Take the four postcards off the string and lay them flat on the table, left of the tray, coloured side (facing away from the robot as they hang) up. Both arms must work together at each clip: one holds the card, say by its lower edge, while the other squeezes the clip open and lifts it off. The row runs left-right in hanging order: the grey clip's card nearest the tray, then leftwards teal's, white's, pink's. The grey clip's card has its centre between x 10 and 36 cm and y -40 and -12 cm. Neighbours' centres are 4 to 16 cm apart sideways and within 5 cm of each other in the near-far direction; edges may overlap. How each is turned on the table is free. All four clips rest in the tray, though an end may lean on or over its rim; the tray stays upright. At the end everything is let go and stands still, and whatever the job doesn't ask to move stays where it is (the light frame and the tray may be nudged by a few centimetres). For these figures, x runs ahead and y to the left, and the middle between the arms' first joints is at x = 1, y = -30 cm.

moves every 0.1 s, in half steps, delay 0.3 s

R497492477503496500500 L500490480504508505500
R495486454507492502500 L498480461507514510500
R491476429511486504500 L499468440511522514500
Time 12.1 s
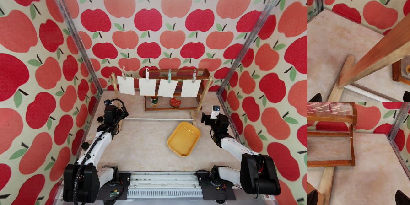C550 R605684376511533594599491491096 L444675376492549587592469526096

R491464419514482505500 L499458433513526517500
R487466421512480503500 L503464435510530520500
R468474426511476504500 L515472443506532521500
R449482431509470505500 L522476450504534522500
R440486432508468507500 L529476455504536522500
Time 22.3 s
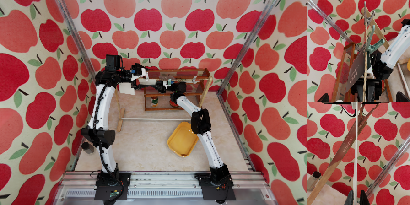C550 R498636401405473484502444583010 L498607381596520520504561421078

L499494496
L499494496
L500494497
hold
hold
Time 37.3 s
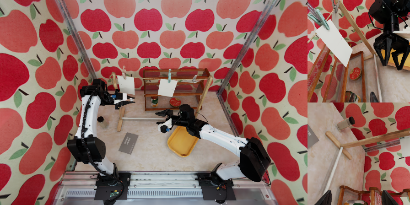C550 R509659353410529532491415551062 L477629360596521516502553415015

R556440520469534509500
R553430523473534511500
R550422519473534511508 L514510499498500504500
R547426519473536511508 L530520497496502505500
R545426519472536509500 L542528495495500509500
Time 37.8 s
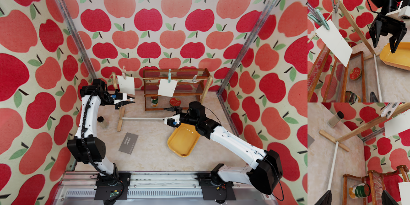C550 R519647353414530542505424565062 L477629360596521516502553415015

R535454519476528505500 L532516496498500507500
R533454520476528505500 L540518500500498510500
R533450520475530507500 L552528503497496512500
R536430520473534508500 L568544500494498515500
R527446522480528507500 L552528505497496512500
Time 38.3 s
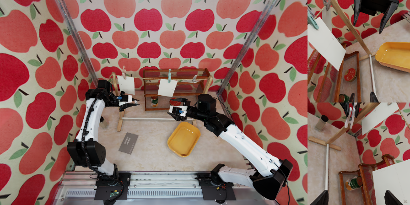C550 R525632354419529550520433571070 L483633359596525513499551414015

R524462525478526504508 L548528513499492511500
R524476527474526502508 L553532513498492514500
R524460527472530504500 L568542506497494515500
R521466524480526503500 L555528506500496513500
R520476520482522503500 L550530509500492513500
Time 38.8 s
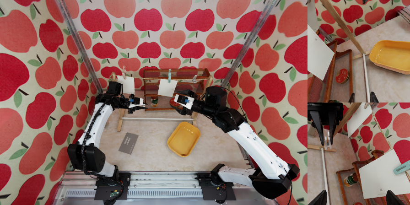C550 R529617354424530557532441574078 L496641358594534510493545411015

R516494521483520501500 L554532511498492514500
R511492524482518499500 L567546512497492515500
R508494524487516500500 L556538510497494512500
R506500521490512500500 L553546517495492514500
R503512518492510499500 L557550519494492515500
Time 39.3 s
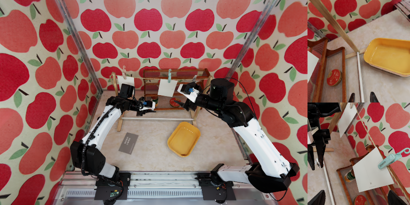C550 R533608355429532562542449575078 L509646355590542507487542410015

R502512519494508499500 L571554516494494515500
R500506520497508500500 L558540513497496512500
R499504521499506498500 L558532516499494511500
R499502518 L562524518501492512500
R500500513 L575528518501494512500
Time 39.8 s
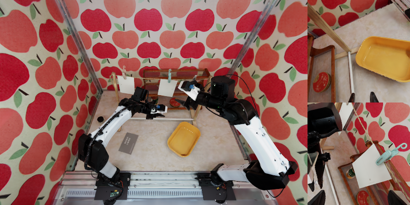C550 R533608355430535563544452576078 L522657353585552502481534408015

R502500506 L561524514502496509500
R501496502 L561528516502494509500
R501496502 L563528517500494510500
L577530519500494510500
L564524514500496507500
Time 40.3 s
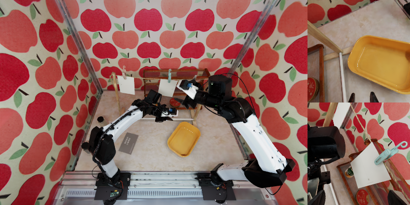C550 R533608358432536564546452575078 L533664352580560499478528407015

L561532511500496510500
L563532512500494510500
L574538511499496511500
L558536506496496511500
L554544504495496514500
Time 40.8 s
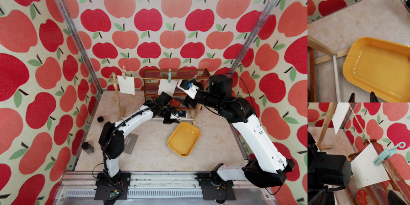C550 R533608357432535565546452575078 L545670353576565498476525406015

L552550505495494514500
L556548507497496512500
L555564503495496514500
L551574501494498515500
L535556506496496511500
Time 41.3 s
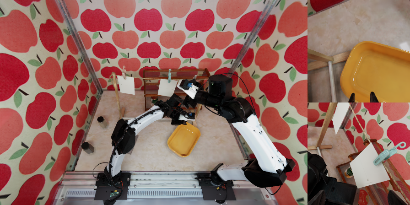C550 R533608358432535565546452575078 L557679353571571495474520406015

L526562508497496510500
L518566507498496507500
L518554507
L516562508500498503500
L512566506
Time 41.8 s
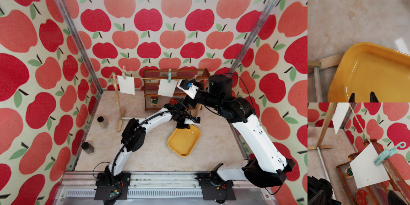C550 R533608358432535565546452575078 L563691352565576492472513405015

L509568505501498504500
L508564504
L509548505
L509542505
L509538505
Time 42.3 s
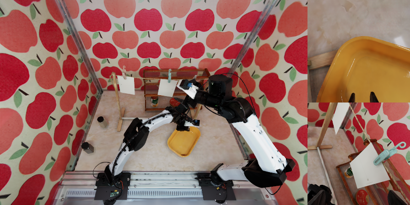C550 R533608358432535565546452575078 L564699352563577491472511405015

L509540505501500502500
L508542504
L508542504
L508538504
L508530504
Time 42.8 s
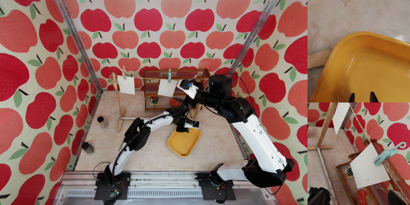C550 R533608358432535564546452575078 L564704352562578491472511405015

L507528502
L505526504
L506526501
L503524500
L503514500
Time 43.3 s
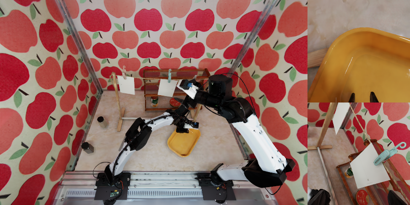C550 R533608358432535564546452575078 L565706352563578491472512405015

L501502502
L502496503
L501494502
L500496503
L498496501
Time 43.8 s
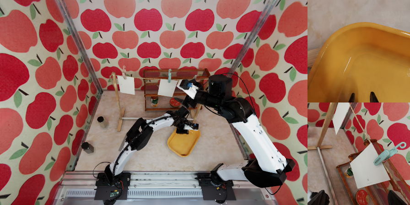C550 R533608358432535564546452575078 L565709352562578491472512405015

L500496500
L500496500
L498496501
L498496501
L498496501
L500496500
L500496500
L500496500
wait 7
L500496500498500501533
L500496500498500501533
L501496502500500500520
L501496502
hold
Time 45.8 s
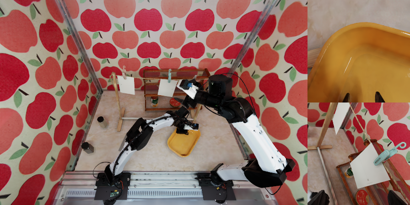C550 R533608358432535564546452575078 L565709352561579491472511405046

hold
L501472502501498494500
L501446502500494490500
L497402502503490480500
L491358502502486470500
L468342504504482459500
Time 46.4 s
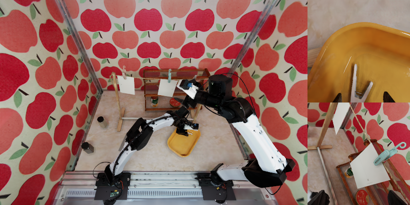C550 R533608358432535564546452575078 L565709352561578491472511404047

L444348513505478451500
L422378520503476448505
L417398526503476445505
L418406525506478442505
L420404524508478441500
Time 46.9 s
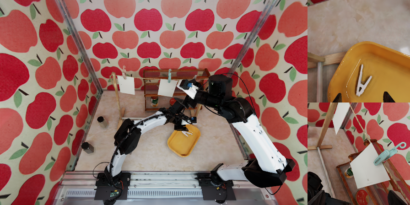C550 R533608358432535564546452575078 L556685353576565502487517402049

L419396522511480439500
L417388523512480437500
L413388521514480436505
L411390518512480437505
L410392514514482439505
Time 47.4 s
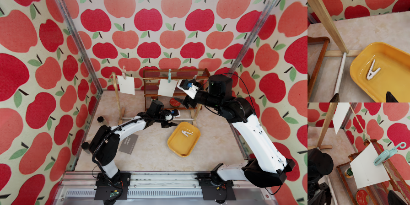C550 R533608358432535564546452575078 L535673357590540518512519402053

L407392514512482440500
L407394511513482442500
L408398508513482445500
L424412503513486452500
L438424498512490460500
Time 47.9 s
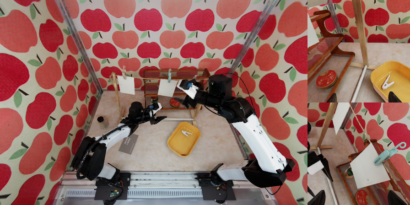C550 R533608358432535564546452575078 L516657363593508536535514407059

L464446492511496471500
L481464489509500483500
L490478487507502490500
L494490489505500494500
L493496490
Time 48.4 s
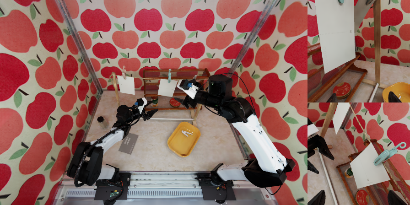C550 R533608358432535564546452575078 L505646365589487544545510411059

L492498493
L494498495
L495494496
L496496498
hold
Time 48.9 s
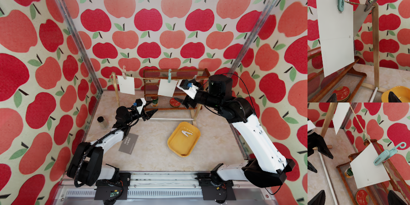C550 R533608358432535564546452575078 L505645364589484543545510411059

hold
L501504502
L501504502
L501504502
L501504502
